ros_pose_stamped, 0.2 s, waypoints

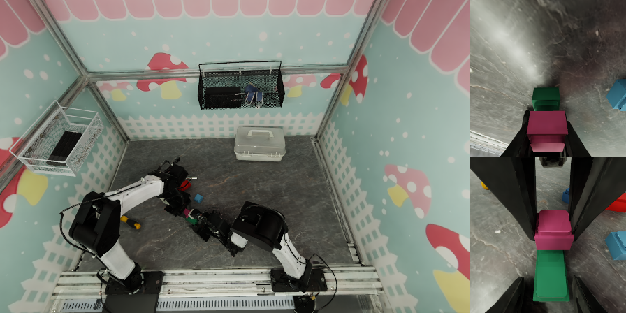R 229 103 14, 44 79 -43, 87 -49 0, 50. L 258 143 54, -10 -21 -97, 87 -49 1, 30. Camera -100 -79 898, 62 0 -79, -1 -100 -1
right_pose: {position: {x: 0.2287, y: 0.1032, z: 0.0138}, orientation: {x: -0.729, y: -0.428, z: -0.461, w: 0.270}}
right_gripper: {position: 0.0502}
left_pose: {position: {x: 0.2576, y: 0.1432, z: 0.0545}, orientation: {x: 0.858, y: 0.499, z: -0.099, w: 0.066}}
left_gripper: {position: 0.0304}

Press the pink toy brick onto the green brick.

right_pose: {position: {x: 0.2286, y: 0.1031, z: 0.0135}, orientation: {x: -0.732, y: -0.426, z: -0.459, w: 0.268}}
right_gripper: {position: 0.0000}
left_pose: {position: {x: 0.2580, y: 0.1431, z: 0.0544}, orientation: {x: 0.857, y: 0.500, z: -0.101, w: 0.065}}
left_gripper: {position: 0.0000}
